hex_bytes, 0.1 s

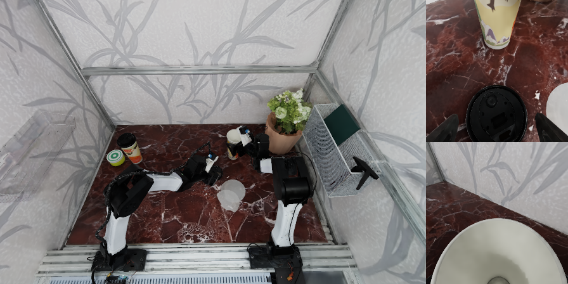R 106 758 633, -60 27 75, 78 0 62, 94. L -10 846 508, 54 61 58, 73 0 -68, 86. Camera 894, -1 77 63, 100 1 0

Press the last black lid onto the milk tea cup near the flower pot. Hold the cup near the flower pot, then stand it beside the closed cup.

8008008008008008000007DB8008277FA7F97FB18A
